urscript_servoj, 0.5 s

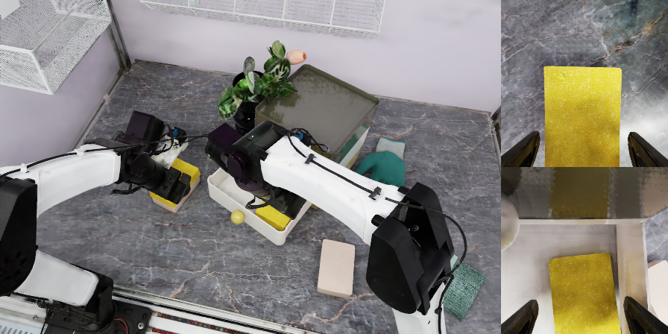R joints 58 119 106 -76 31 83, 289 -8 127, 43 -26 -86, -45 -89 4, 80. L joints -7 80 42 -26 4 9, 304 254 52, 41 -13 -90, -29 -96 0, 80. Camera -114 -21 765, 57 12 -81, 21 -98 1
servoj([1.0141, 2.0838, 1.8551, -1.3270, 0.5328, 1.4514]) # right
rq_move(22) # right
servoj([-0.1150, 1.3962, 0.7328, -0.4543, 0.0737, 0.1606]) # left
rq_move(24) # left

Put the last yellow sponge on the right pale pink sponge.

servoj([1.0175, 2.1622, 1.8686, -1.3247, 0.5273, 1.4349]) # right
servoj([-0.1159, 1.3151, 1.1311, -0.8798, 0.0888, 0.1589]) # left
rq_move(22) # left
